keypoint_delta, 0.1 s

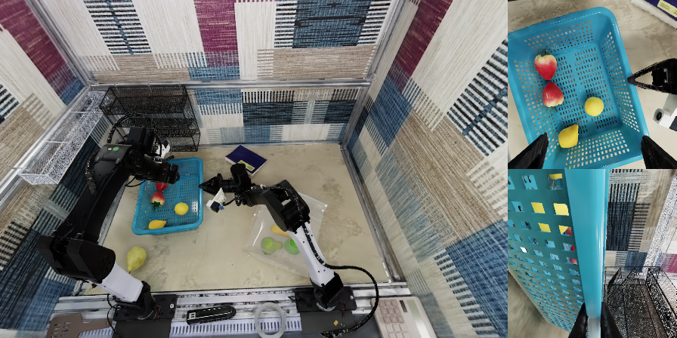R -233 780 520, -99 12 5, -12 -99 2, 11. L -332 634 469, 7 92 39, 99 -1 -15, 87. Camera 883, -2 79 62, 100 2 0

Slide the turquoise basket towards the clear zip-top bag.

R523496514499495484500509484 L511499489503499505493497503
